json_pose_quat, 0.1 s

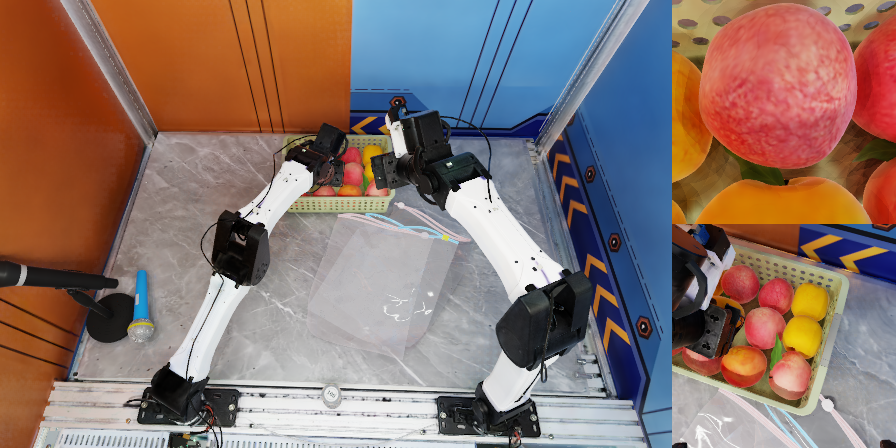R 454 -109 257, 67 24 -70, 35 -94 1, 84. L 584 46 42, 54 -7 -84, -8 -100 3, 58. Camera -99 -11 933, 51 3 -86, 3 -100 -1
{"right": {"position": [0.454, -0.109, 0.257], "rotation": [0.064, -0.908, -0.165, -0.380], "gripper": 0.084}, "left": {"position": [0.584, 0.046, 0.042], "rotation": [0.024, 0.959, -0.037, 0.281], "gripper": 0.058}}

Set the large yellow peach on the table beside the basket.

{"right": {"rotation": [0.064, -0.908, -0.165, -0.381]}, "left": {"position": [0.594, 0.047, 0.072], "rotation": [0.033, 0.951, -0.034, 0.306], "gripper": 0.053}}
